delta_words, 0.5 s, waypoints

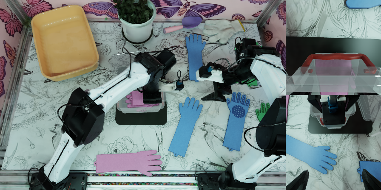R 233 737 333, -64 76 -2, -3 0 100, 91. L 45 805 328, 11 99 2, 4 1 -100, 71. Camera 864, 1 93 38, 100 -1 0

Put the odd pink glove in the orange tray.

R right 0 tipaway 0 open 1 L left 26 up 74 near 21 tipright 3 close 1
